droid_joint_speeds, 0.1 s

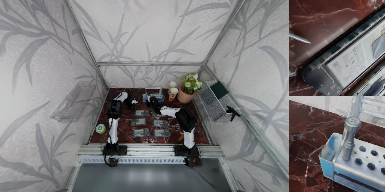R joints 38 116 71 17 14 6, 463 17 128, 82 35 -45, 41 -91 3, 29. L joints -8 134 106 -78 28 22, 370 173 41, -31 -43 -85, -34 -78 52, 4. Camera -111 53 895, 63 1 -77, 1 -100 0

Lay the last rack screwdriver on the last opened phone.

[0.00, -0.01, 0.01, -0.04, 0.01, -0.02, 0.68, 0.00, 0.02, 0.02, -0.01, 0.00, 0.00, 0.96]
